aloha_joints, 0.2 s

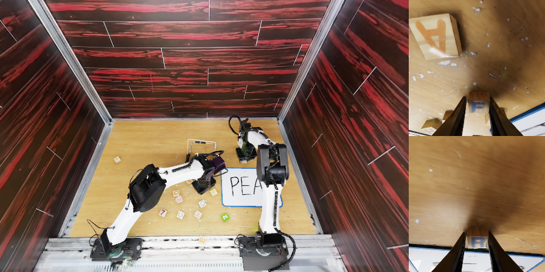R joints 2 128 96 -57 1 -6, 418 -287 13, -1 -1 -100, 15 -99 1, 37. L joints -56 133 104 -61 1 -91, 250 -60 13, -1 1 -100, 58 -82 -1, 34. Camera -102 -57 908, 61 -1 -79, -1 -100 0
[-0.974, 2.323, 1.815, -1.060, 0.017, -1.583, 0.36, 0.028, 2.237, 1.669, -0.997, 0.013, -0.106, 0.39]

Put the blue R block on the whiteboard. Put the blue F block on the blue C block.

[-0.974, 2.323, 1.815, -1.059, 0.017, -1.583, 0.15, 0.028, 2.237, 1.669, -0.997, 0.013, -0.106, 0.15]
